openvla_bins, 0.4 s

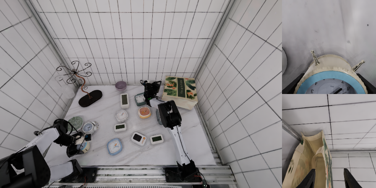R 163 -88 952, 63 -56 54, 8 -64 -76, 47. L -385 344 721, 31 61 73, 22 70 -68, 81. Camera 800, 0 -65 -76

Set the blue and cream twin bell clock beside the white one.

131 128 130 125 131 127 130 128 127 129 130 128 127 255
